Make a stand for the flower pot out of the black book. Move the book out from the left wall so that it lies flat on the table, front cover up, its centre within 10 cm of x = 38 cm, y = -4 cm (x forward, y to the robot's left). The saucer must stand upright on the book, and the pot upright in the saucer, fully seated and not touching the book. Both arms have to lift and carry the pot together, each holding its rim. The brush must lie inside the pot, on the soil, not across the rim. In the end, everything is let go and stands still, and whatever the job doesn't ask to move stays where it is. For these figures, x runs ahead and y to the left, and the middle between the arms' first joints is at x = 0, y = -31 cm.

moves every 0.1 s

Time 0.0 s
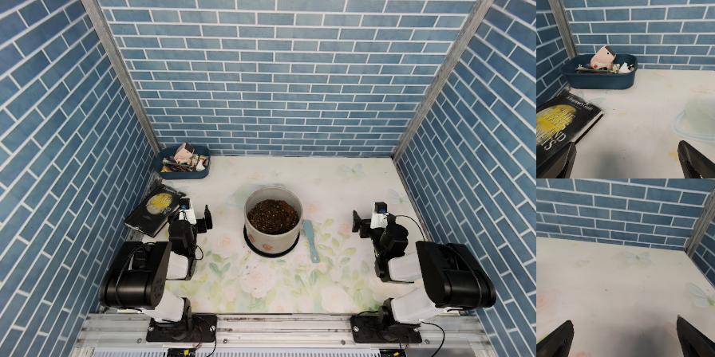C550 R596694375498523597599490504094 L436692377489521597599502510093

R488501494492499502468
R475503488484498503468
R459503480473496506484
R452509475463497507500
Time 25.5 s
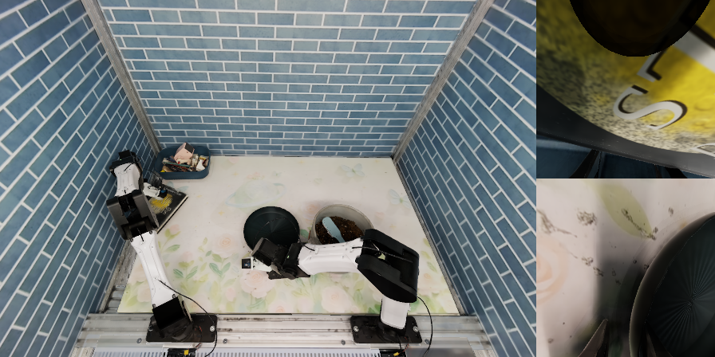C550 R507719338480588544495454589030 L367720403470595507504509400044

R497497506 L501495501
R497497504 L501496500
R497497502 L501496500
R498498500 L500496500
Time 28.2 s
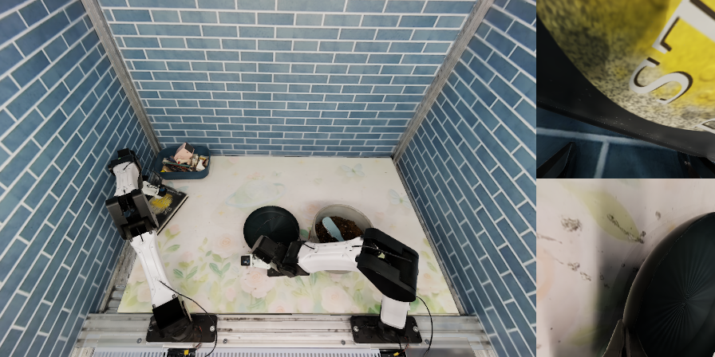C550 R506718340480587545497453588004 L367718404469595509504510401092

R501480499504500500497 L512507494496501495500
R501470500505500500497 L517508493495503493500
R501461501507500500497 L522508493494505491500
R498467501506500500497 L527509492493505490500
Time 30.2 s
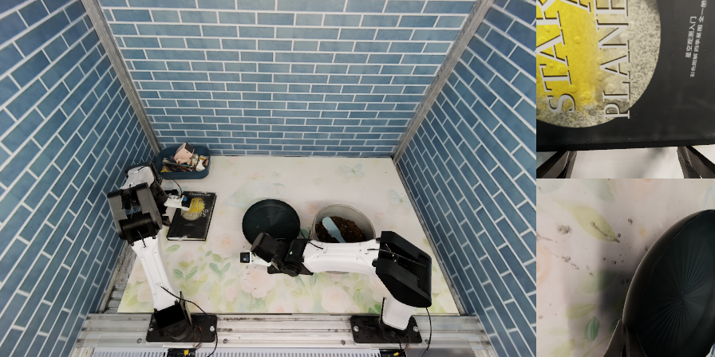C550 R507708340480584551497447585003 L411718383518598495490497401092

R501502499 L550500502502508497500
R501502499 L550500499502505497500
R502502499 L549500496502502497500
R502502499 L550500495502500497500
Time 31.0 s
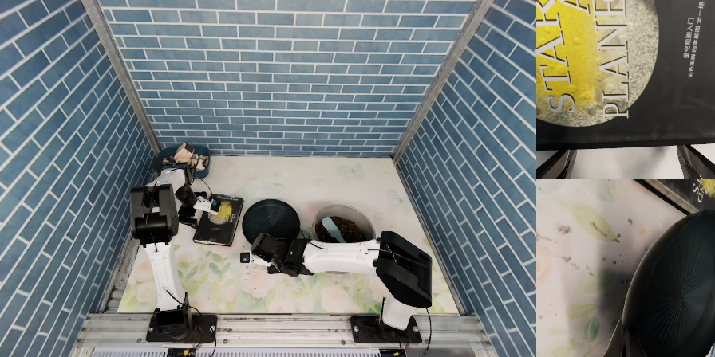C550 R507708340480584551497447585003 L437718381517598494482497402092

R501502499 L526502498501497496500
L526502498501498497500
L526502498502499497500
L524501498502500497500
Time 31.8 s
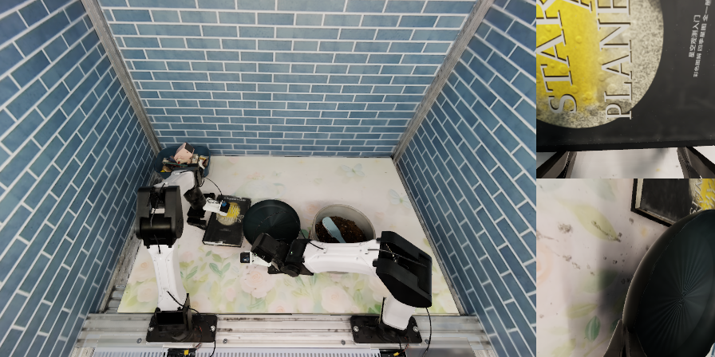C550 R507708340480584551497448585003 L445719380517598495485497401092

L519501498501500497500
L516501498501500497500
L512501498501500496500
L509501499501500496500
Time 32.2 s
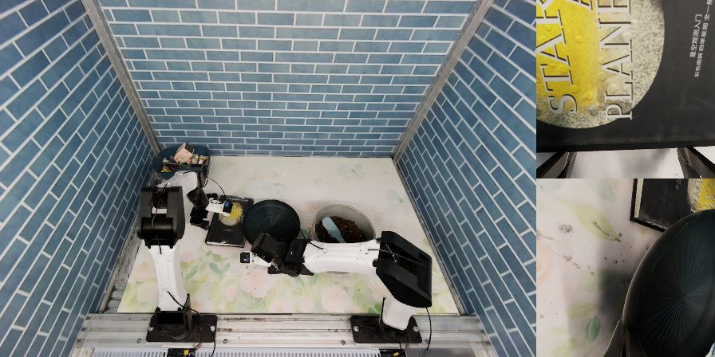C550 R507708340480584551497448585003 L448719379517598495485497401092

L508501499501500497500
L508501499501500497500
L508501499501500497500
L508500499501500497500
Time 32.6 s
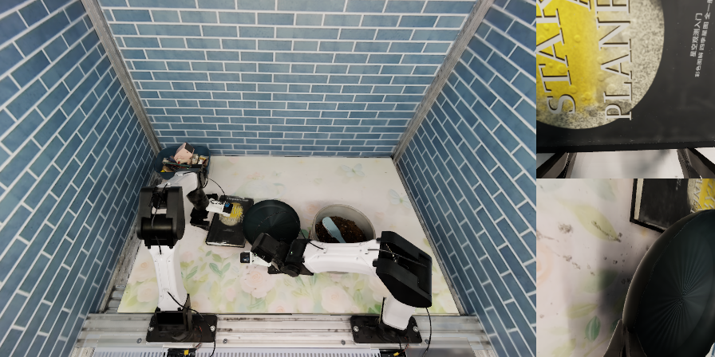C550 R507708340480584551497448585003 L448719379517598495485498401092

L507500500501501497500
L505500500
L503500500
hold
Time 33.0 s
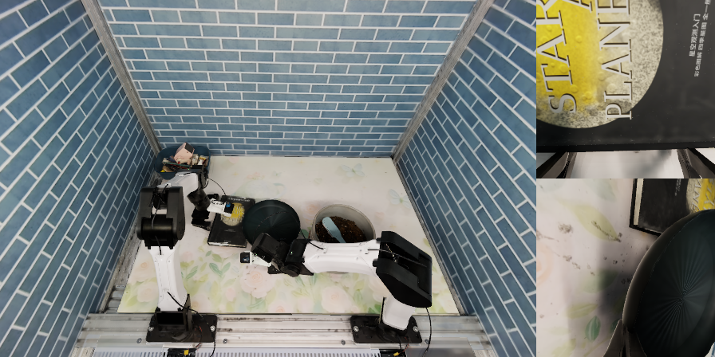C550 R507708340480584551497448585003 L450719379520598496485499401092

hold
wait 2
L491482502500498500500
L482465503500495500500
L479444504501483497500
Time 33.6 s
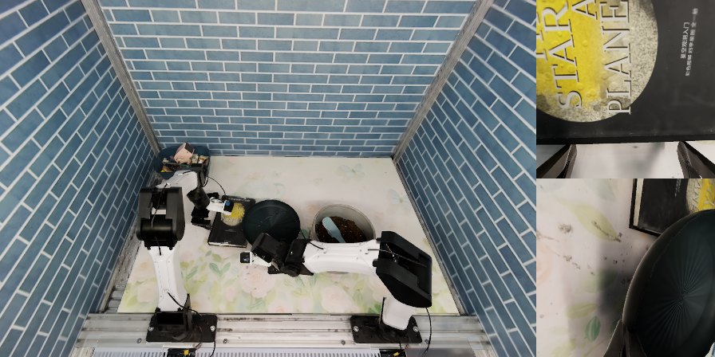C550 R507708340480584551497448585003 L450717379521598495485498401092

L478431504502472494500
R486500505 L482428500501461491500
R472499510499500500497 L488431498500456488500
R455498516 L493441497498456487500
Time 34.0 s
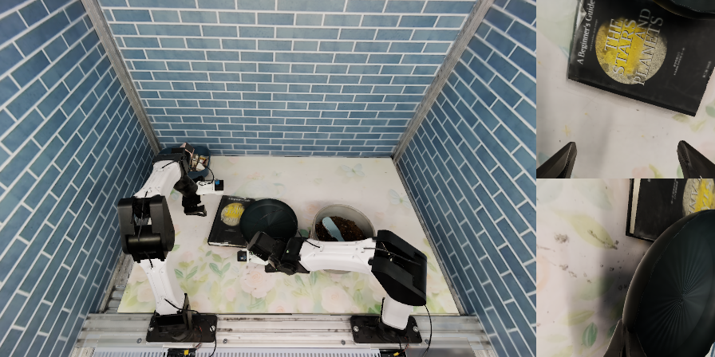C550 R502707342479584551497448585003 L446692381531595511519505402092

R446499518 L494447499498457488500
R446501517498500498497 L493460501498464490500
R449504515497500497497 L492469503498471493500
R453507512497500497497 L491482504499480496500
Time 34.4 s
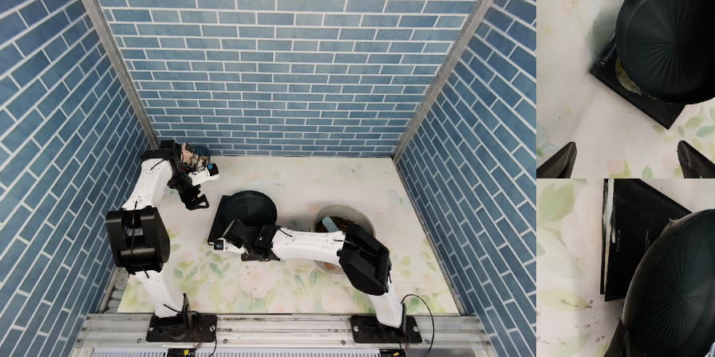C550 R486706349478583551498447585003 L447681380536591519547500411092

R457510509496500496497 L490491505499487499500
R470516504496500496497 L489495505500492501500
R479522501496501496497 L488496505500494502500
R492527496497501496497 L488496505501495502500
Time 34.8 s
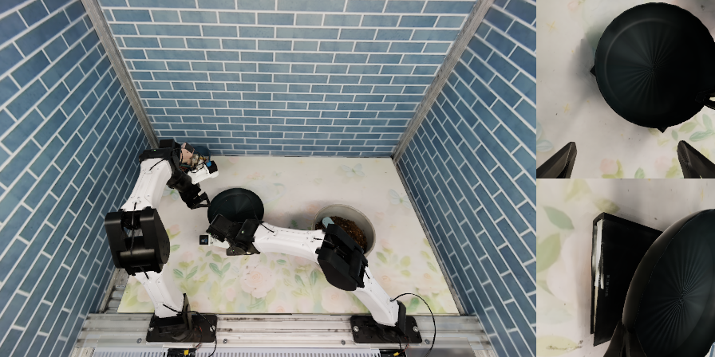C550 R473708354478584550497449586003 L447679380537591520553497415092

R495528496498501497497 L488496506501495503500
R496521496 L489497505501496503500
R495514496 L492499504501498503500
R496511497 L494501502
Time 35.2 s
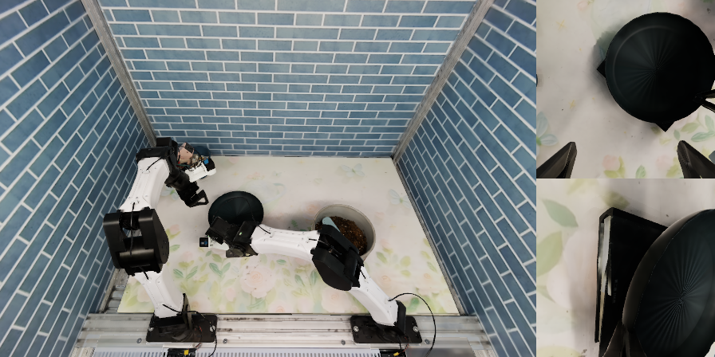C550 R473711353480585549497449586003 L445678381536591522556498417092

R496511497 L496502501
R496511497 L497502501
R496511497 L499502501
R497510497 L499502501
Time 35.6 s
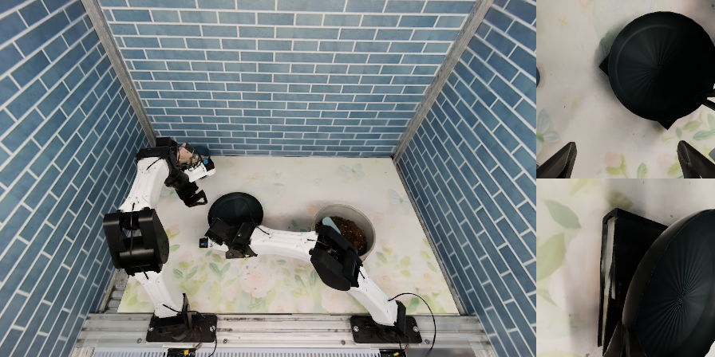C550 R473713353480585549497450586003 L445678381534591523556499417092

R498506498
R499504499
R500503499
R500503499 L501502500
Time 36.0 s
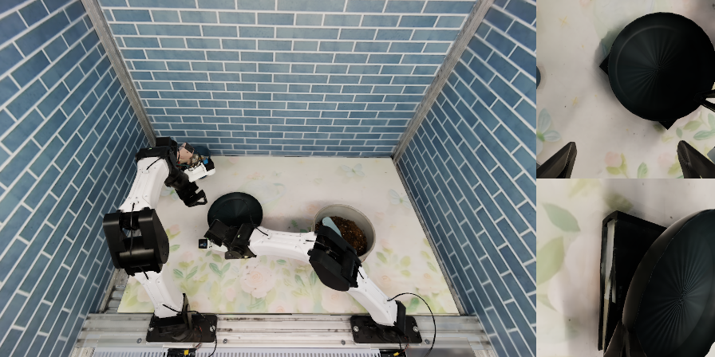C550 R472713353480584550497449586003 L444678381534591523556500417092

R500503498 L501502500
R500503498 L500502500
R500503498 L501502500
R501503498 L500502500
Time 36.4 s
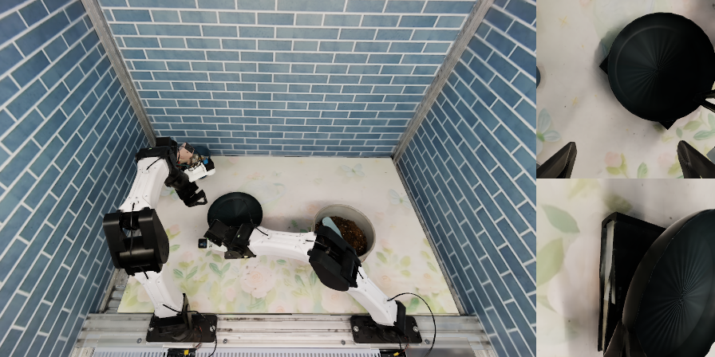C550 R472713353480584550498449586003 L444678381534591523556500417092

R501503499
R502503499
R501502499
R501502499
R501502499
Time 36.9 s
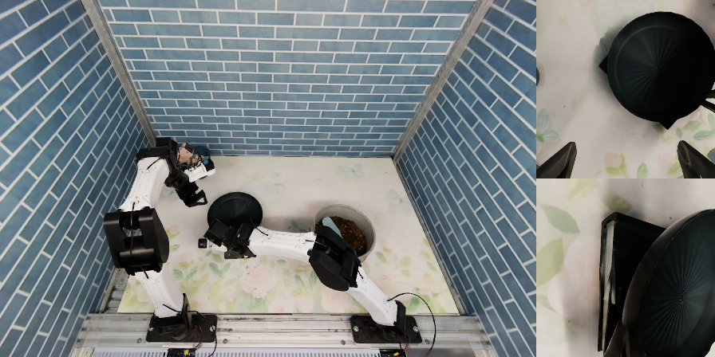C550 R472713353480584550498449586003 L444678381534591522556499417092

R501502499499499499531 L500500500500500500460
R501502499499499499531 L501500500500500500460
R502501500500500499521 L501500500500500500473
R501494502 L501500500500500500492
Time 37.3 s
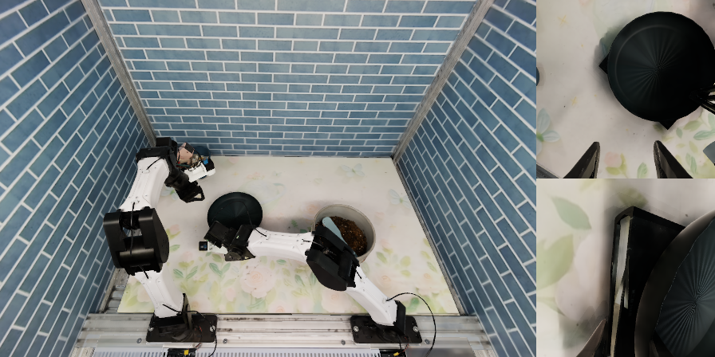C550 R472716352481586547496452587032 L444678381534591522556499417048

R500490503
R500491503
R499491503
R499491503
R501476500
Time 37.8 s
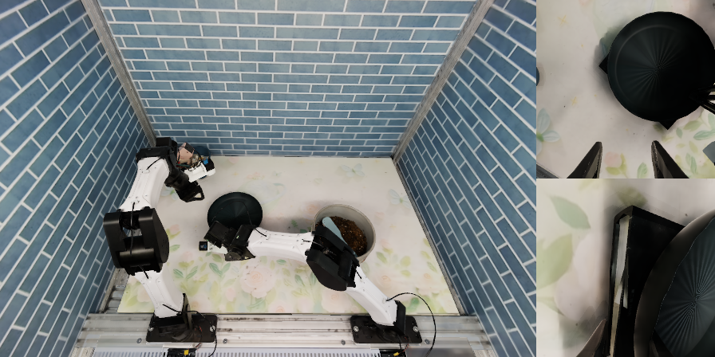C550 R472716352482586547496451587032 L444678381534591522556499417046

R502462496
R512446495501504504500
R520433494501508508500
R541431498502518513500
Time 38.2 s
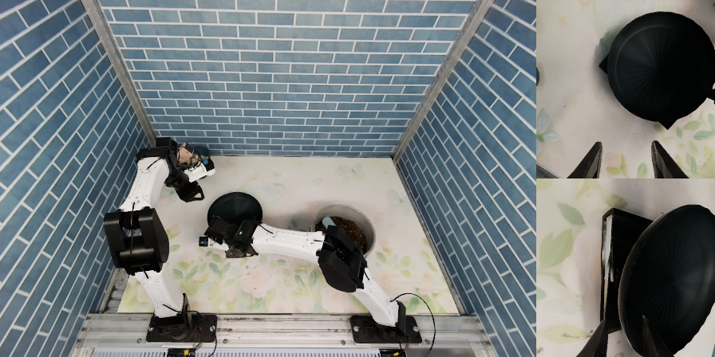C550 R474706351481586548498451587032 L444678381534591522556499417046

R560441500501525515500
R572453503500531516500 L517498495500496499500
R571458507500534518500 L534496491499492499500
R571458510500535519500 L557493484499487500500
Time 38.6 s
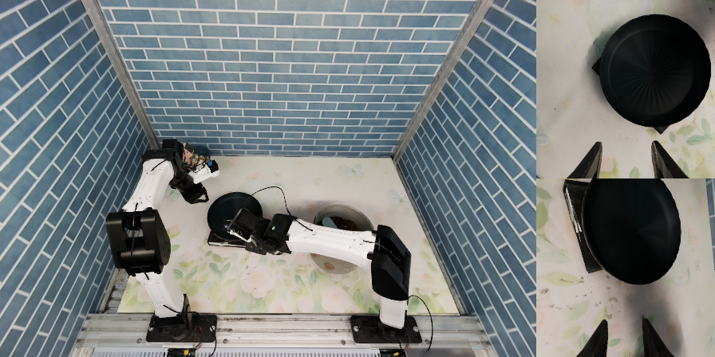C550 R496686349482582555531452582032 L451680379534592520559496419046

R571457509501535519500 L570485482501483500500
R574460506500536519500 L573481483502478500500
R576465505500536519500 L570482486502474500500
R581476504499536518500 L568486488501471500500
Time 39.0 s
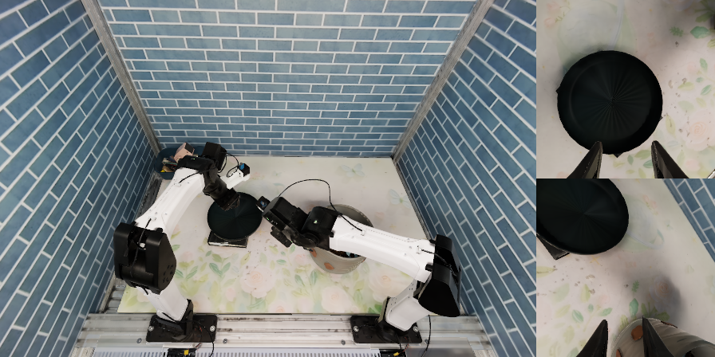C550 R518672350485577561566462564032 L478676371530593523567496426046

R584484503499536518500 L567489488501470499500
R585494502499536517500 L566487488501469499500
R584500501499535518500 L567483492502469499500
R583504501499534518500 L568486495502469499500
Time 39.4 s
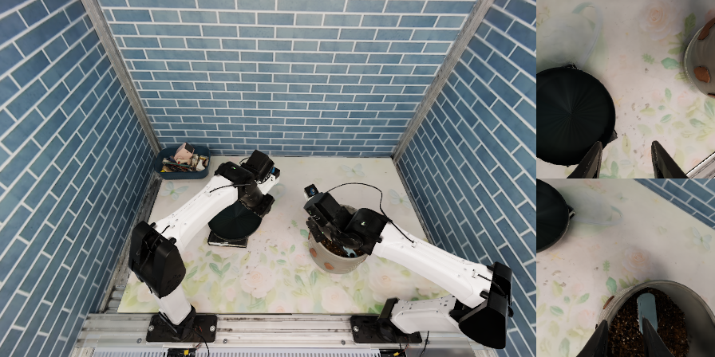C550 R546668351495575566591476535032 L504672363526593527580495441046

R581505501499533518500 L567494492501469500500
R577505500499531518500 L564501489499469501500
R574506498499529519500 L564502488499469501500
R565511497498524517500 L556503490500471501500
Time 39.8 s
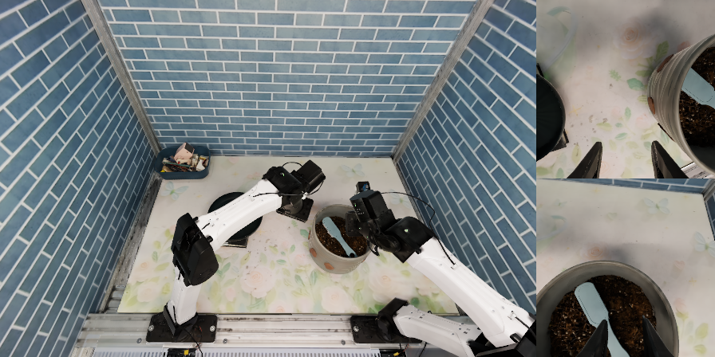C550 R575667352506574567600493498032 L531672358520593530591493460046

R555514497498520515500 L547504490500474502500
R534516498498511511500 L528504493500478503500
R520516500499505508500 L516503496501482503500
R506510502500500505500 L500503499501487504500
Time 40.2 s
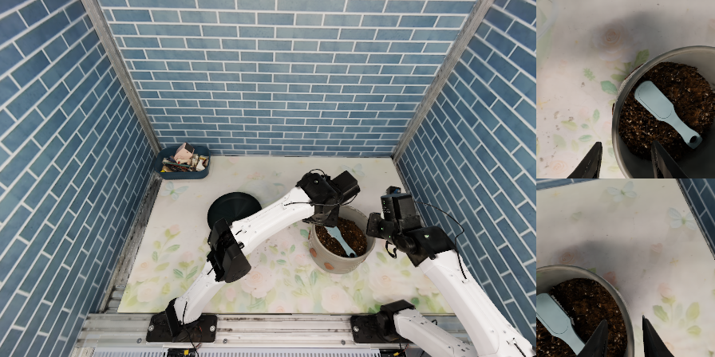C550 R589671350511576564598503479032 L545673354516593532597492475046

R499505504501497504500 L492501502501491505500
R496501505502497503500 L491501503502494504500
R497501504502498502500 L493501504502496504500
R498501504 L494502504503497503500
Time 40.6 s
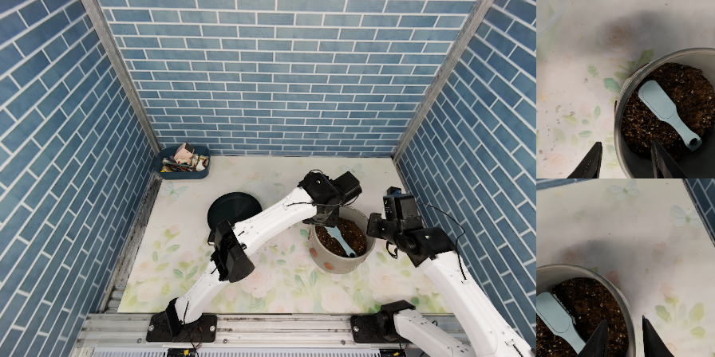C550 R589672350509576564598505481032 L544673353513594532598493480046

R498502503 L495502505503498503500
R499501503 L497502505503499502500
R499501502 L498500504
L499500502
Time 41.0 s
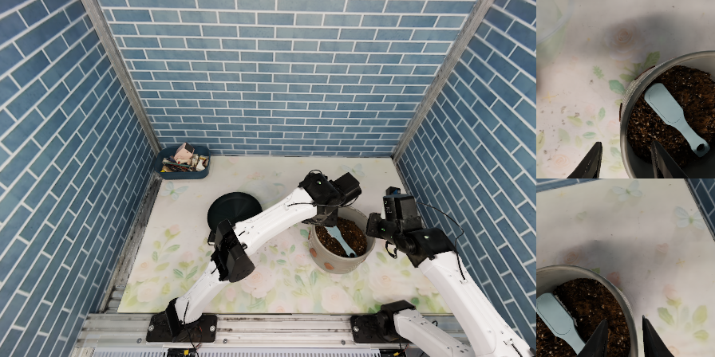C550 R588672351507576565598506482032 L543674354510593534598496481046

hold
L501497500
L501496500
L501496500
